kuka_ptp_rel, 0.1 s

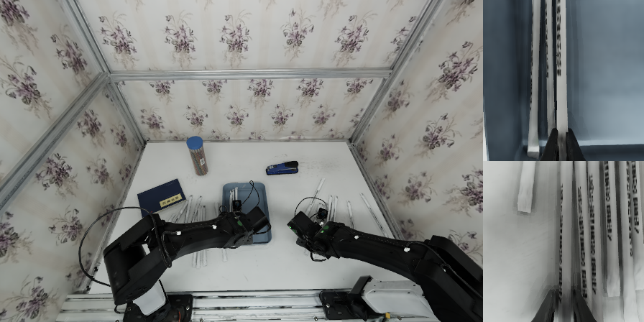R joints 40 81 31 -33 23 66, 204 -212 14, 37 -20 -91, -45 -89 1, 16. L joints -57 98 55 -34 -18 -55, 223 64 31, 37 2 -93, 1 -100 -1, 6. Camera -60 51 789, 65 -1 -76, -2 -100 0

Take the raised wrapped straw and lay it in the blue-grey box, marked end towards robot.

R: GRIP(15.1)
L: PTP_REL {A1 -0.05, A2 -0.04, A3 -0.21, A4 0.22, A5 -0.06, A6 -0.03}
L: GRIP(16.6)
